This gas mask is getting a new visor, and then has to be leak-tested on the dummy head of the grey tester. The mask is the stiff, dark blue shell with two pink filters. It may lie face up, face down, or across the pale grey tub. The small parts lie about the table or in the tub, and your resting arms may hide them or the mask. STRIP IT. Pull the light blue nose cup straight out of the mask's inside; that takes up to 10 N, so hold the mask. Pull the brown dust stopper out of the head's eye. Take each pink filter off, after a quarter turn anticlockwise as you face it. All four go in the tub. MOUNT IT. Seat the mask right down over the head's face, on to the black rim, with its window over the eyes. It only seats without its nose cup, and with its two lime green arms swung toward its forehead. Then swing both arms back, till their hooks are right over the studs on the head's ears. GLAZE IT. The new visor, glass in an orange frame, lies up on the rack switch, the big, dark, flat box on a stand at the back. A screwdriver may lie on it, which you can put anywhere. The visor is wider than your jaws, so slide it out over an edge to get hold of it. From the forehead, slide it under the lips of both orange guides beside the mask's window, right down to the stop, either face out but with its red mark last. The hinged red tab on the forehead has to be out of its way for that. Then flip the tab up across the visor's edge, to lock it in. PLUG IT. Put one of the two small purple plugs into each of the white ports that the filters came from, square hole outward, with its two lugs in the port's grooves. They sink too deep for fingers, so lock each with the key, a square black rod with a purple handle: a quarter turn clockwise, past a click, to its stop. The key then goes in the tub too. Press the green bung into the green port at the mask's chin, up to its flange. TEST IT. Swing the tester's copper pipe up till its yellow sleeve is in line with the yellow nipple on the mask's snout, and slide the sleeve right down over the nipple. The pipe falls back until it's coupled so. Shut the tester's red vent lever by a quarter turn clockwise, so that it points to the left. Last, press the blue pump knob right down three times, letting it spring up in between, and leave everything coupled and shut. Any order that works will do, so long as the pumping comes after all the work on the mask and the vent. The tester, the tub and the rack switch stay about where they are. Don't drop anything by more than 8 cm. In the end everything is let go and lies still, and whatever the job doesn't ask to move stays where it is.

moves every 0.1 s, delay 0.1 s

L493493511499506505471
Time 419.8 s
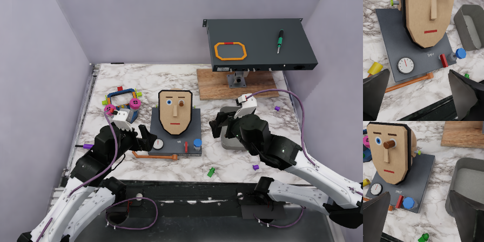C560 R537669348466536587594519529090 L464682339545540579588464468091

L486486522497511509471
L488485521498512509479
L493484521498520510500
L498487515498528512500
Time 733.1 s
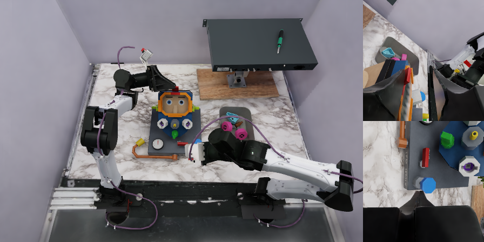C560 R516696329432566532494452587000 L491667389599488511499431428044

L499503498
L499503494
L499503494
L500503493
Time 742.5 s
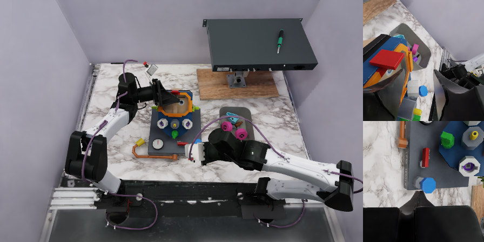C560 R516696329432566532494452587000 L494674377596506528524432431044

L494484519513490501500
L494484518513490501500
L493484518513491501500
L494484517512491500500
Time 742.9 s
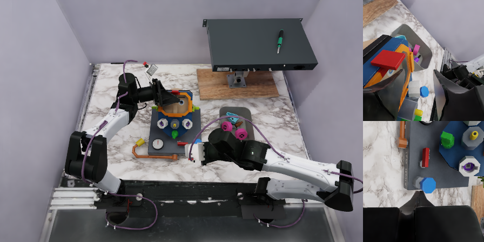C560 R516696329432566532494452587000 L494674378595506529526433430044

L495486515510493500500
L496488513507495500500
L496490510505496499500
L497491508504497499500
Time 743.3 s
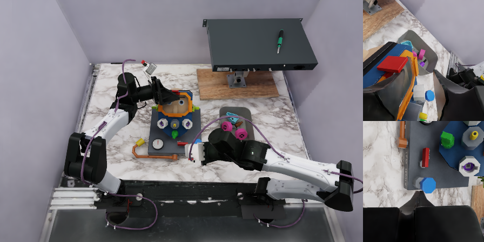C560 R516696329432566532494452587000 L493672380594505534530438427044

L498495504
L500497502
L500498501
hold
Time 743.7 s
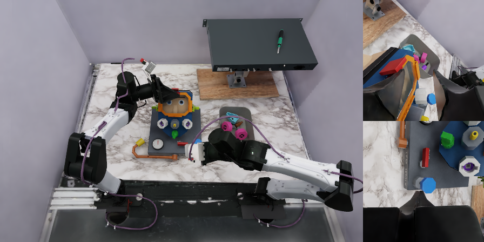C560 R516696329432566532494452587000 L493670381593504536531440426044

hold
L500503499
L500505498497501500500
L500506498496501500500
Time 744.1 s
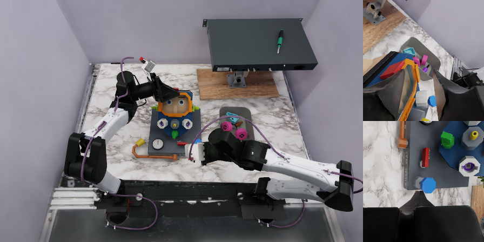C560 R516696329432566532494452587000 L493669381593502536531442424044

L500506498496501500500
L500506498497501500500
L499502494497501501500
L499499490497501501500
L499494491
L499489492
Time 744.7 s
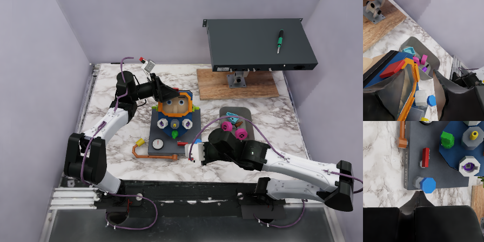C560 R516696329432566532494452587000 L493669381593503537531441425044

L499486499
L500485505
L500486510
L500493512
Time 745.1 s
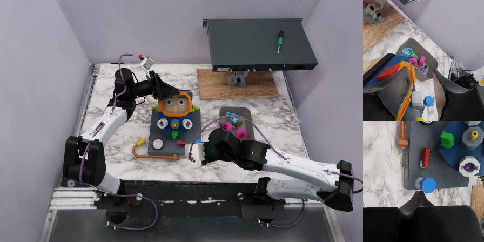C560 R516696329432566532494452587000 L493664381593502537531442425044

L501502509497501501500
L501512508495502501500
L502515506495502501500
L502514506496502501500
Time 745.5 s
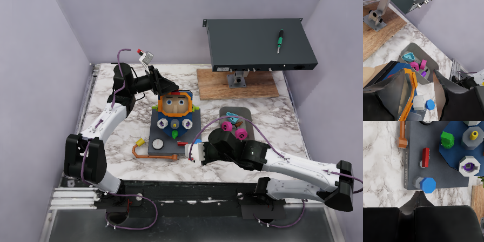C560 R516696329432566532494452587000 L492662384593502538532442425044

L502513507497502501500
L502510507
L502509507
L502507505
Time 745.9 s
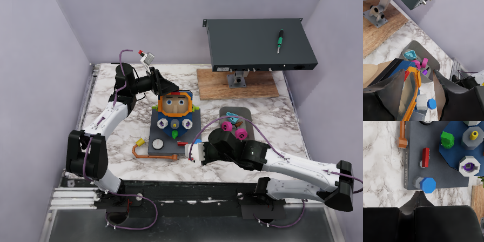C560 R516696329432566532494452587000 L492665386593504538532440427044

L502504503
L502502501
L502501501
L502501501
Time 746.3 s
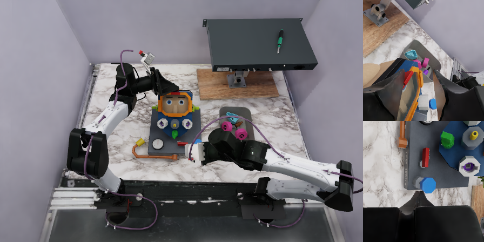C560 R516696329432566532494452587000 L493666387593504537532439427044

L501501501
hold
hold
hold
hold
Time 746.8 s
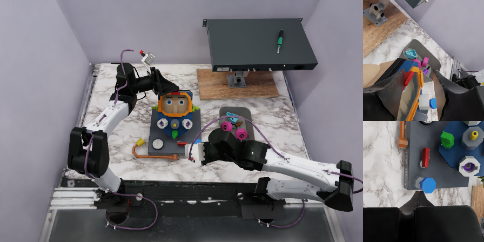C560 R516696329432566532494452587000 L493667387593504536531439427044

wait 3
L500502497
L501502494
L501504491
L501506489
L499507489
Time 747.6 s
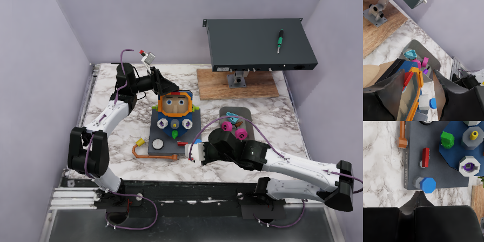C560 R516696329432566532494452587000 L493667387593504536531440426044

L499507488
L499508487
L499508487
L499507489
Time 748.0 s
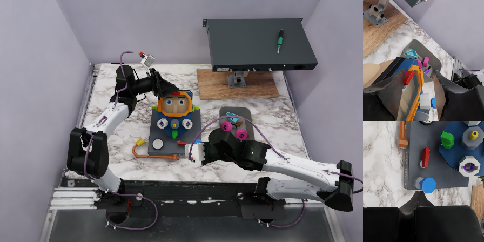C560 R516696329432566532494452587000 L492668386593503536531441425044

L500506490
L500506491
L500506491
L500506491
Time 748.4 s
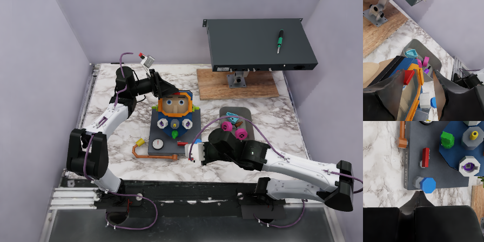C560 R516696329432566532494452587000 L492668385593503536531441425044

L500505493
L501503495
L502503497
L502503497
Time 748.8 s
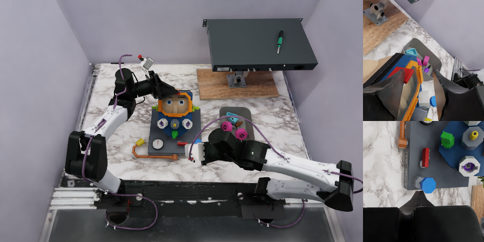C560 R516696329432566532494452587000 L492668384593503537532441425044

L502503498
L502503498
L502503498
L502503498
L502503498
L502503498
L502503498
L502503498
R500500501500500500540 L500498502
R500500501500500500540 L499493506
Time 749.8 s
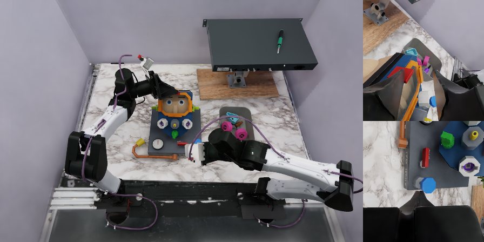C560 R516696329432566532494452587003 L492668384592503538532441426044

R500500500500500500539 L492488505
R500500500500500500509 L485482504
R500500500500500500505 L477478502
L470475501503500499500
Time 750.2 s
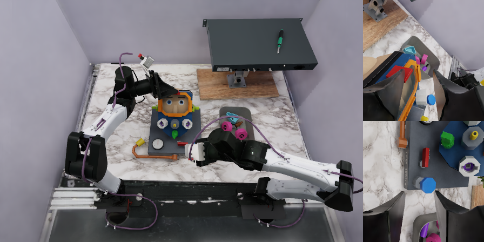C560 R516696329432566532494452587045 L491668384593506536532438428044

L465480492501493500500
L461484485500485502500
L460490478499479504500
L458498479497474506500
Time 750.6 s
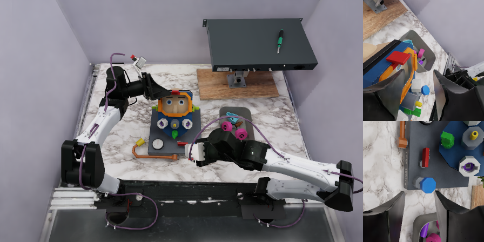C560 R516696329432566532494452587045 L484666378592509538534433434044

L456505485495471507500
L455513490493469507500
L453516491491469508500
L453516491491468508500
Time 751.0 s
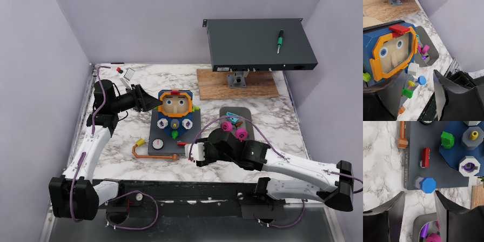C560 R516696329432566532494452587045 L475667367582517555550431447044

L452514490491468508500
L452515488491469509500
L452515487491469509500
L451516487490469509500
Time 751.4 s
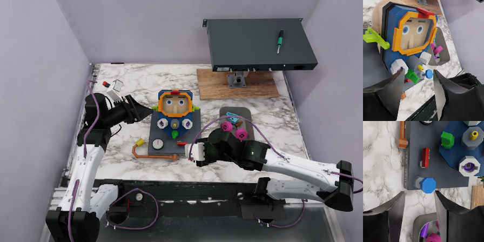C560 R516696329432566532494452587045 L465671359565529570565431469044

L451517485490469509500
L450517485489468509500
L451516484489468509500
L451515483489468508500
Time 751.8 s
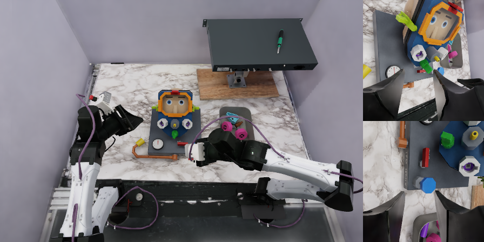C560 R516696329432566532494452587045 L455675350544542579575434493044

L450512482490468508500
L449510482490468508500
R487494504501498497500 L454505484492471508500
R474487507502496494500 L459500487494474507500
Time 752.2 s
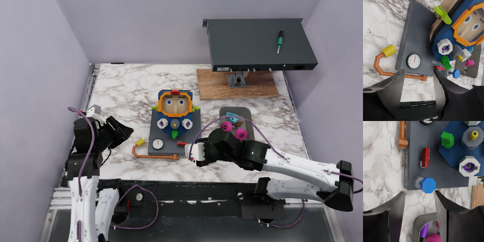C560 R515696329433566532494452587045 L444682341522556580577440520044

R463480511503494491500 L462495489497476507500
R469481509503494493500 L468491495500480506500
R471489508504493491500 L469490495501481507500
R473492507504493490500 L469490495501481507500
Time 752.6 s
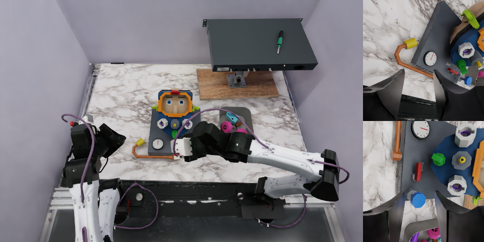C560 R505692333435570530488451587045 L438686335507565576575447539044

R463491510505492488500 L465490493500479507500
R470495508504493490500 L469488497502481507500
R472502508503493489500 L469488496501482507500
R473506508503493488500 L469489494501482508500
